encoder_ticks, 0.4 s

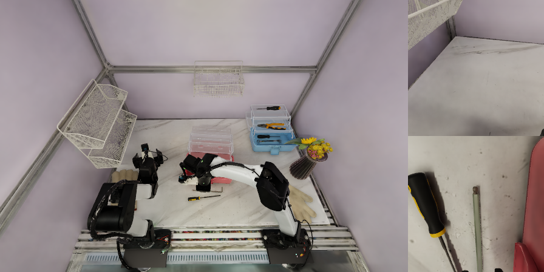R joints 59 121 97 -61 1 -27, 219 62 65, 5 6 -100, 100 -7 5, 20. L joints -2 86 19 52 -22 2, 376 354 130, 90 35 -25, 33 -94 -11, 92. Camera -110 63 877, 63 -1 -78, -1 -100 1
2716,3430,3156,1351,2064,1736,20,2026,3029,2264,2635,1792,2068,92

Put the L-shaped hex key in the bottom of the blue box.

2715,3454,3087,1447,2068,1729,20,2026,3029,2264,2635,1792,2068,92
